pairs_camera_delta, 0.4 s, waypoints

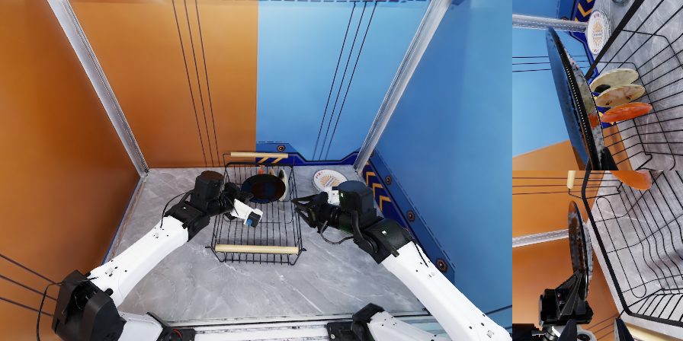R 125 105 654, -67 -12 74, 30 86 41, 26. L -24 86 724, 67 -9 74, -29 88 37, 5. Camera 852, 1 -70 -71

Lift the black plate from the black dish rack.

R: position x=-8 y=-7 z=+0 rotation rx=+2.1 ry=-0.3 rz=+0.2 grip=+1 | L: position x=+2 y=+1 z=-23 rotation rx=+4.4 ry=+3.0 rz=+5.6 grip=-4
